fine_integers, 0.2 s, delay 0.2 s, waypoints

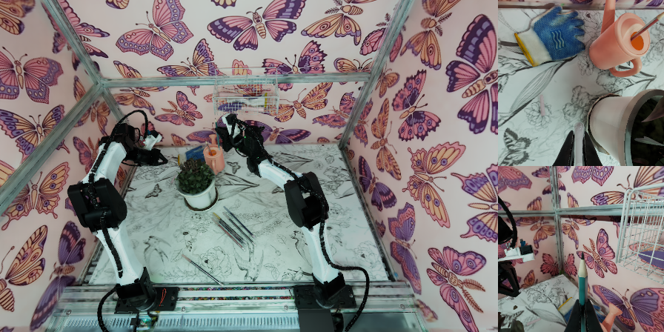R 543 66 304, 61 79 10, 79 -61 0, 6. L 494 315 174, 40 -47 -79, -29 -88 38, 8. Camera -119 -64 864, 64 1 -77, -1 -100 -2
54273,6647,30437,-15822,-7752,-17455,645,49352,31508,17421,25912,-2680,6522,837

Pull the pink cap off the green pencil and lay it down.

57376,9989,27877,-16488,-7726,-17133,0,49509,32415,10431,27160,-2736,4349,0
